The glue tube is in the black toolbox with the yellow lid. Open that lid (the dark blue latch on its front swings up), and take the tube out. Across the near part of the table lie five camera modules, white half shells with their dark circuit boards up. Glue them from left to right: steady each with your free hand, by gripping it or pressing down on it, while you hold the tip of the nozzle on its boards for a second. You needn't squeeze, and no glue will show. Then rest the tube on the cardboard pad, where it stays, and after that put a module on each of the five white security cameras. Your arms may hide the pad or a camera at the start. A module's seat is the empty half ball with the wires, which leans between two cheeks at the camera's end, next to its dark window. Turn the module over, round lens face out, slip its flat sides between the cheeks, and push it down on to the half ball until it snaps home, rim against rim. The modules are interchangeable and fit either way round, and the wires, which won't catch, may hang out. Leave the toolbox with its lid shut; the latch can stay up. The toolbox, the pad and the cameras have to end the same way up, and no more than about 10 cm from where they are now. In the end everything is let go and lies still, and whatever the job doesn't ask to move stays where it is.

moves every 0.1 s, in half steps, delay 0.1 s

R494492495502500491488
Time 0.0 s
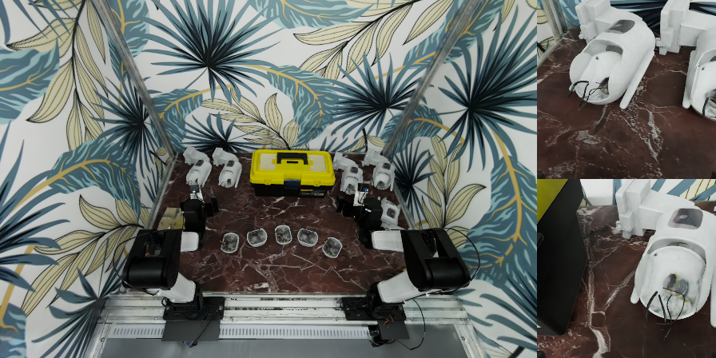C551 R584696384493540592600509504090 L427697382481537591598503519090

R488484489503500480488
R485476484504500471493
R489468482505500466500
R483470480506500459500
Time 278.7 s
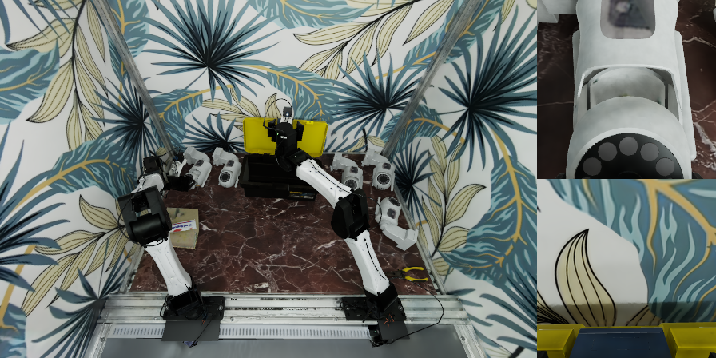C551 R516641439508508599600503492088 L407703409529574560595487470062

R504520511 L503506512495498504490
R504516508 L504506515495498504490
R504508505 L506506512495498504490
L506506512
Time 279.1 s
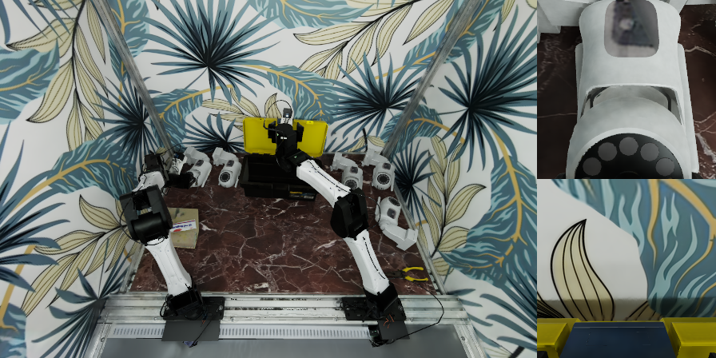C551 R517644440508509599600502492088 L407703411529574560595487470062

R498496499 L505508514
R498496499 L505508516496498505490
R498496499 L503510512
R498496499 L502510507
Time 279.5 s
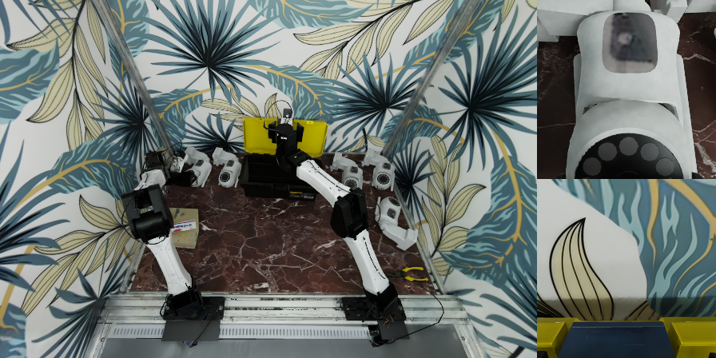C551 R517644440508509599600502492088 L408702413530574560594487470062

R498496499 L500510503
R498496499 L498508503496498505490
R498496499 L500508503
L500508503
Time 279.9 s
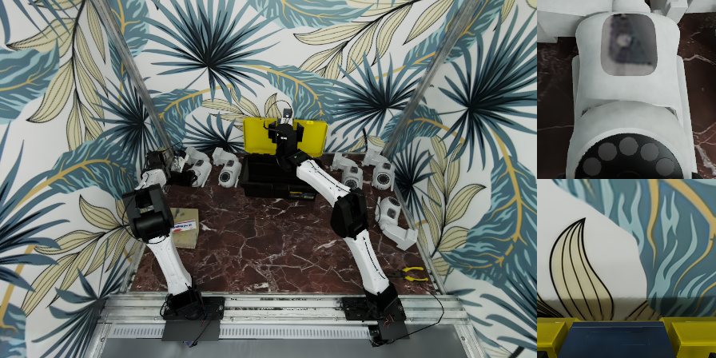C551 R517644440508509599600502492088 L408703414529575560595487470062

R501496498 L500506500
R501496498
hold
hold
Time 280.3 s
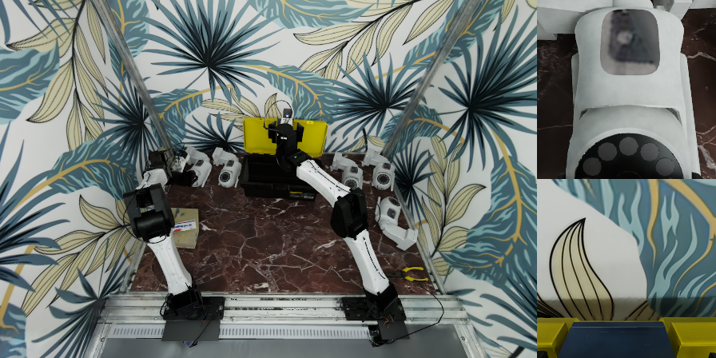C551 R517644440508509599600502492088 L408704414528576559595488471062

hold
hold
R500498500500500500495 L500498500503500500514
R500500500500500500495 L500498500503500500511
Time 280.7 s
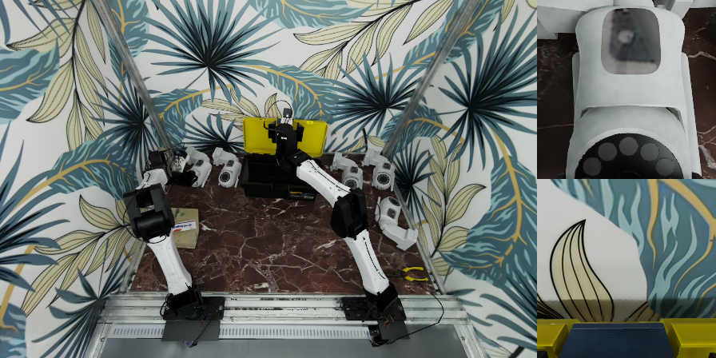C551 R517644440508509599600502492087 L408704414528576559595488471063

R500500500500500500492 L500500500501500498508
R500500500500500500492
R500500500500500500492
R500500500500500500492
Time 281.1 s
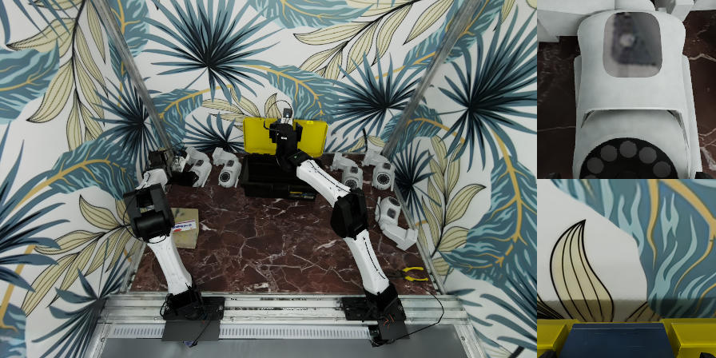C551 R517644440508509599600502492076 L408703414527576560595489471073

R500500500500500500492
R500500500500500500492
R503500500500500500492
R504500498500502500492
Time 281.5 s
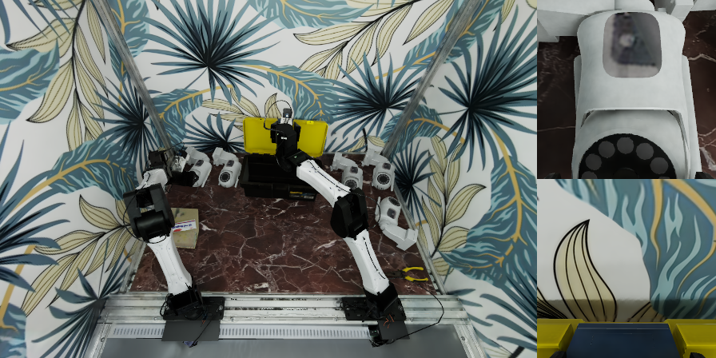C551 R516644440506509599600502493065 L408703414527575560595488471073

R506500499500502500492
R506500499500502500492
R506500499500502500495
R506500499498502499495
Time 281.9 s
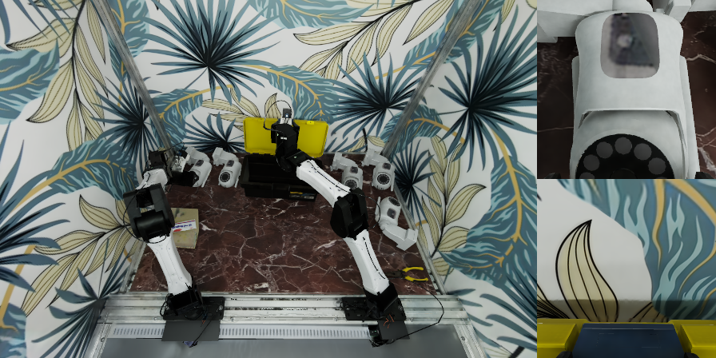C551 R516644440506509599600502494060 L409704414528575560595488471073

R506500499498502499506
R506500499
R506500499 L501500498
R506500499 L502502494497500500500
R504500498 L499490492
R504500498 L494478491
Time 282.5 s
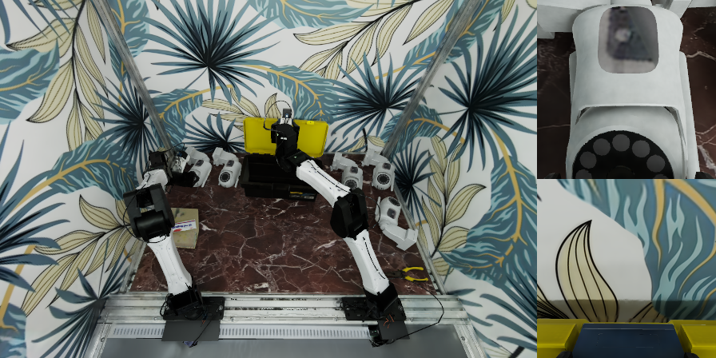C551 R516644440506508599600502494060 L409704414528576559595487471072

R504500498 L493472490
R504500498 L494464491
R504500498 L492456494504500505500
R504500498 L492454497505500504500
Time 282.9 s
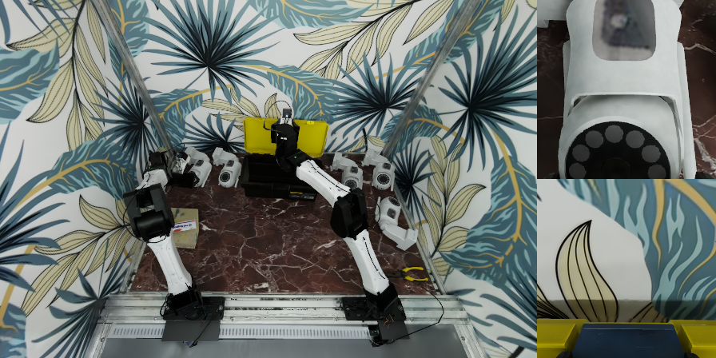C551 R516644440506508599600502494060 L409705412529577557595485471072

R504500498 L493446502506500505500
L494444505505500506500
L494442508505502506500
L494444508505502506500
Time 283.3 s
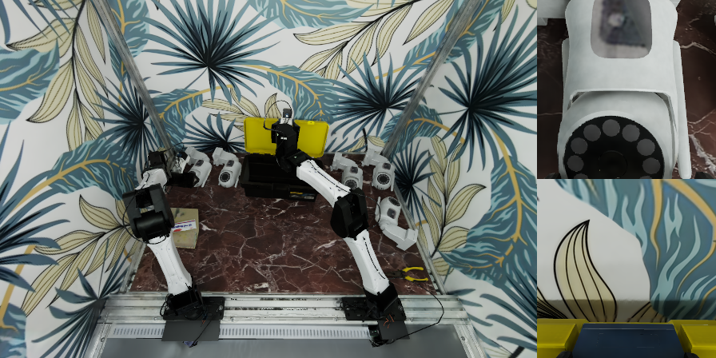C551 R516644440507509599600502493060 L409704411529578556595485471072

L496452505505502506500
L496462502505502506500
L496466502505502506500
L495464504505502506500
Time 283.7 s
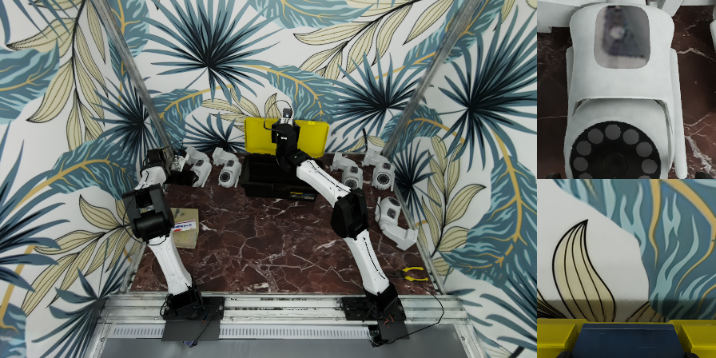C551 R517644440507509599600502493060 L409702412529578556595485471072

L495464504505502506500
L495466504507500508500
L495472504505500506500
L496486502
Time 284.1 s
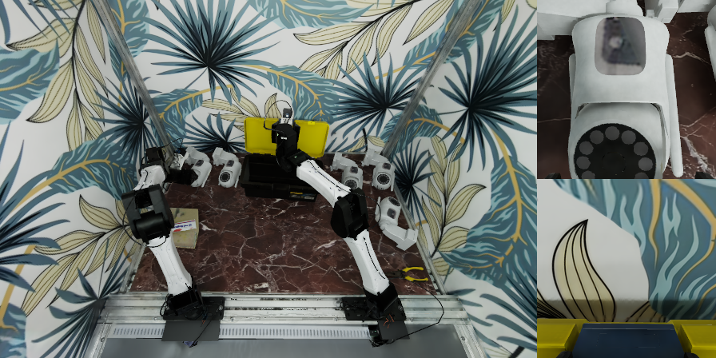C551 R517644440507509599600502493060 L409698412529577557595486471072

L494500501
L496510499
L498510499
L500508500
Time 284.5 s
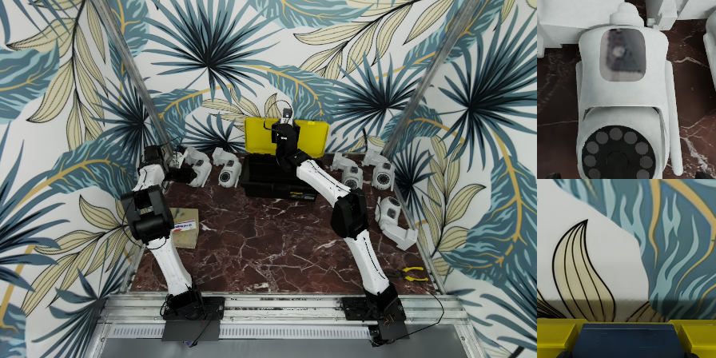C551 R517644440507509599600502493060 L408696412527577558595489470072

L500508500
L500506500
L500506500
L500508500
L500506500
L500506500
L502506501
L500506500
L500506500
L500506500
L502506501
L500506500
L500506500
L500504500
hold
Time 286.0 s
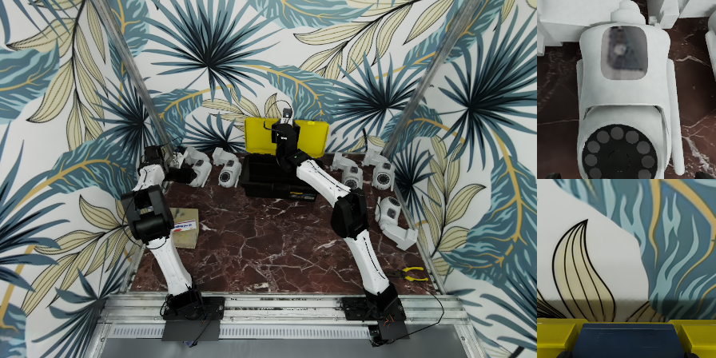C551 R517644440507509599600502493060 L408697412527577558595489471072

L500500500501500498495
L500500500501498498495
L502504511501500498492
L506508522503500500492
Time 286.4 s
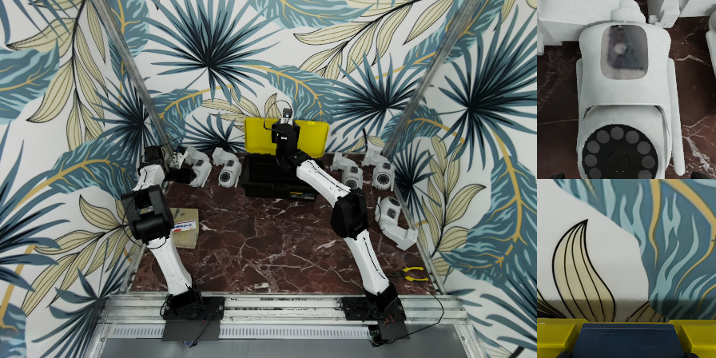C551 R517644440507509599600502493060 L408697412527577558595489471067

L506512525503500500492
L505510524503500500492
L507506520502500501492
L505504516503500502492
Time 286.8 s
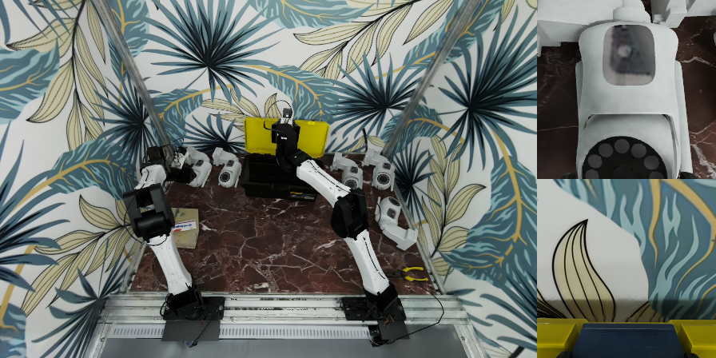C551 R517644440507509599600502493060 L408700415528577557595488470055

L504508511502498501492
L502514507500498500492
L506530499494498498492
L509542492488498499492
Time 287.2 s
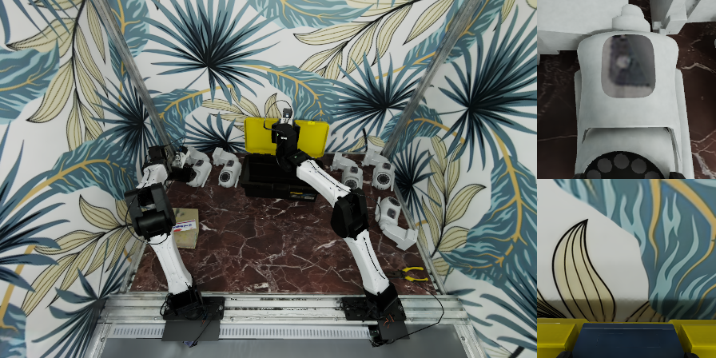C551 R517644440507509599600502493060 L409700416528577558595489470043

L509538492490498500492
L508544486488498499492
L512550481484498498492
L511556478482498497492
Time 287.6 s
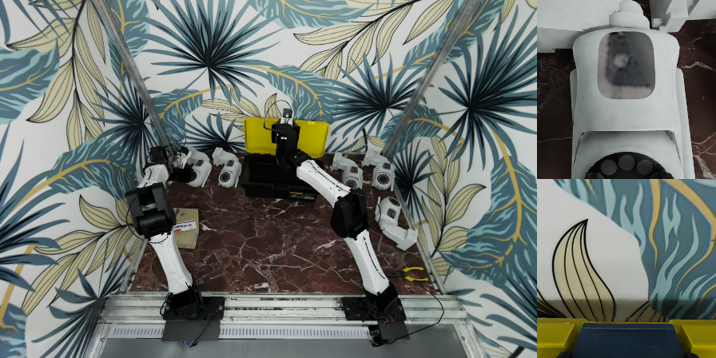C551 R517644440507509599600502493060 L410702417528577557595488470031

L511550478484498498492
L514556475481498496492
L516562472479500494492
L520566470479500494492
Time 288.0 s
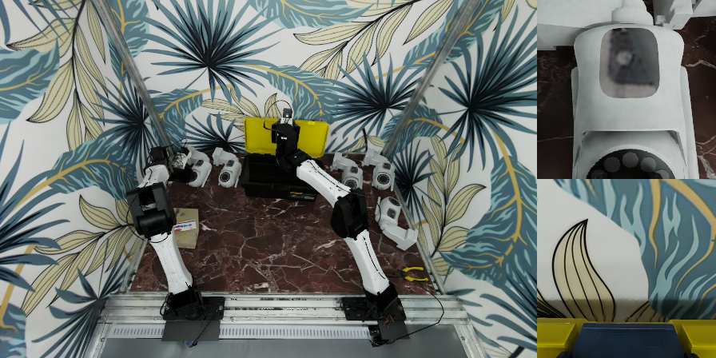C551 R517644440507509599600502493060 L409703417527577557595489470020

L521572468476500495492
L522574467475500494493
L522576467475500494495
L522574467476500495495
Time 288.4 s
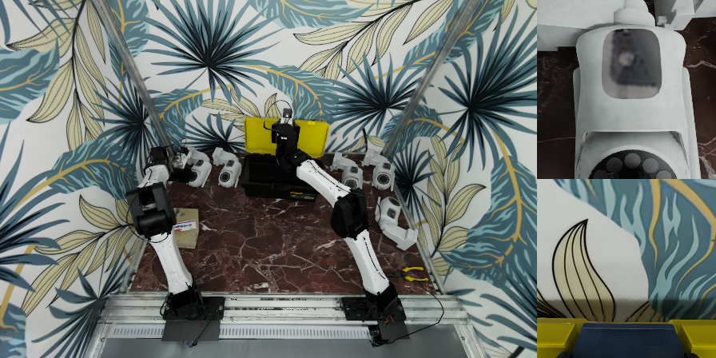C551 R517644440507509599600502493060 L409703417527577558595489471008

L524574468475500494495
L525574466476500492500
L526574465476502492500
L526574465476502492500
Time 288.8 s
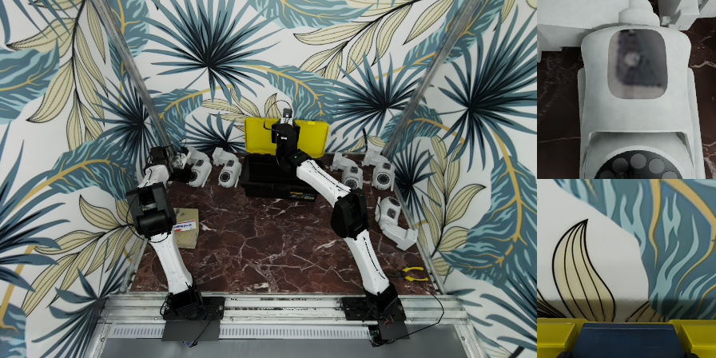C551 R517644440507509599600502493060 L408703417526577558595490471000

L526574465476502492500
L528574466476502492500
R502472471505502504508 L519542474485502494500
R503446442510502507500 L512510484494500495500
R499446424510502507500 L509494484498502496500
R494446421512504511500 L508478483501502496500
R483450420515502514500 L504460478
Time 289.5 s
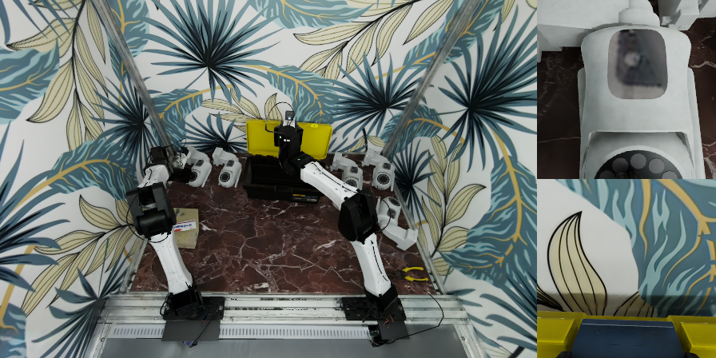C551 R519643433508512599600498492060 L408703417526577558595490471000

R477456418515502516500 L501440476
R477464418515500516500 L500420470
R475474419514500515500 L493400470506502499500
R476484422512500517500 L486390465509502502500
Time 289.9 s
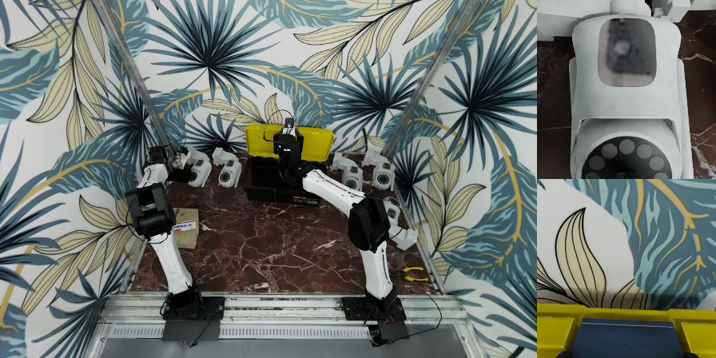C551 R519642421509511599600498491060 L409701415528579555595487471000

R476494425512500517500 L487390460509502502500
R475504429511500516500 L486400462509502502500
R477514430510500517500 L485410464509502502500
R476524435510500517500 L490438473506502499500
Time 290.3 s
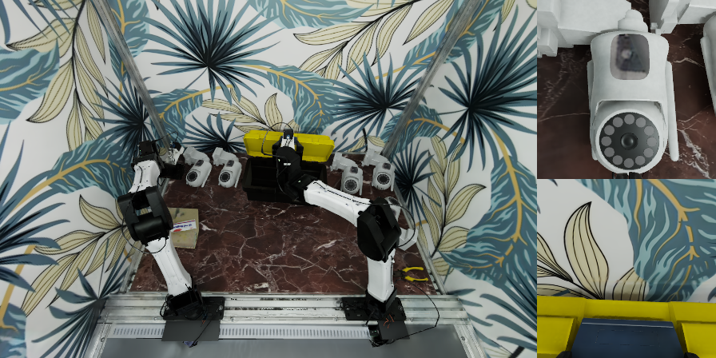C551 R517644410509509599600498491060 L406689410526578557595488472000

R477532438507500518500 L496460482
R475546444505500516500 L504470488
R475560446504500515500 L507470490504504501500
R474572451502500514500 L506470492504504501500
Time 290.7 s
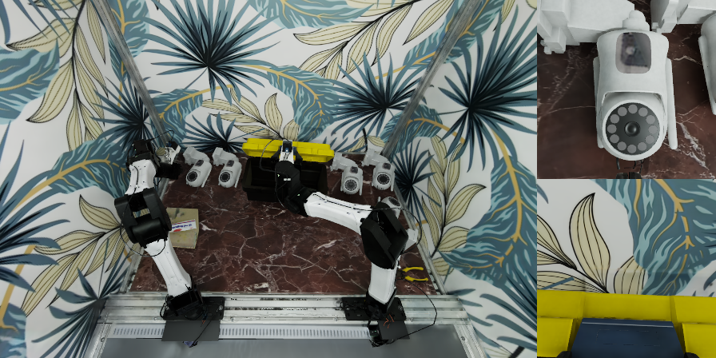C551 R516648400509507599600498491060 L404687409526578557595488473000

R475582454501500516500 L506470492504504501500
R477588460499498514500 L505470494506504499500
R476590462498498513500 L504468495507504500500
R478586469500498513500 L502468497507502500500
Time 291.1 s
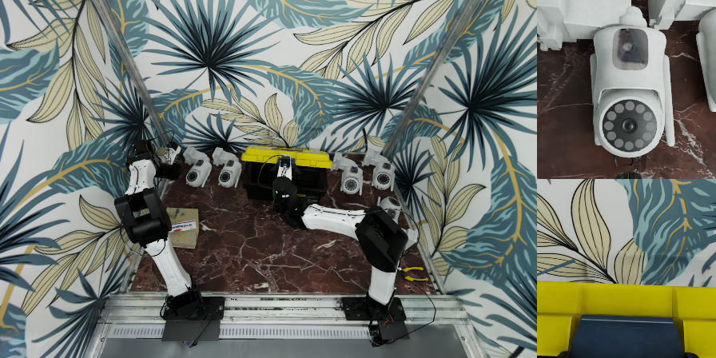C551 R515657392509508599600498491060 L405687408527579556595487472000

R478580476500498513500 L501470498506502502500
R479578482500498513500 L498478499
R481574486500498513500 L498492499
R482568487502500514500 L498504499
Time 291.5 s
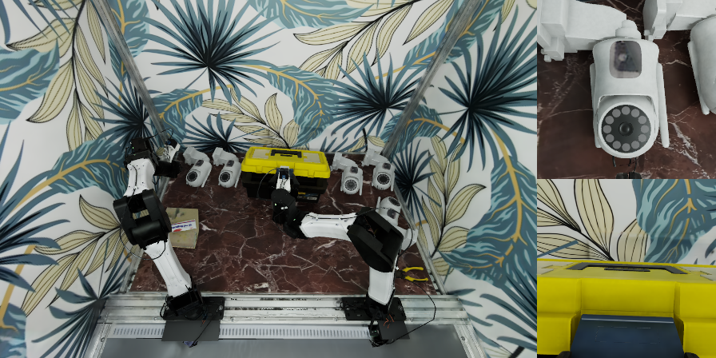C551 R514667388508509599600498492060 L405682408527577558595489470000

R484564488502500514500 L500508497
R483560490505500514500 L501508498
R484554491505500514500 L500508500
R485548494505500514500 L500506500
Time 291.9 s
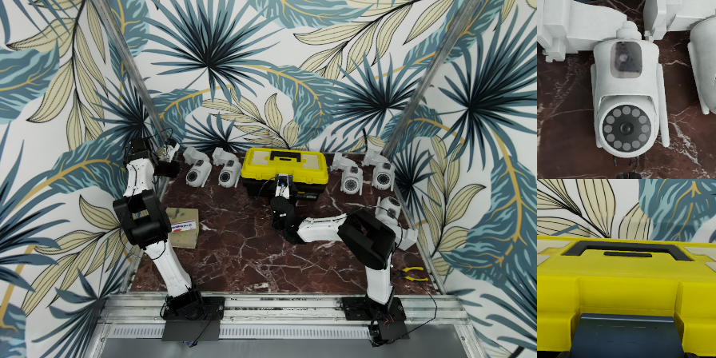C551 R514675386508509599600497492060 L405682408527577558595489470000

R485540494502500514500 L500508500
R486536495502500514500 L500506500
R486536495502498511500 L500506500
R486540495502498511500 L500506500
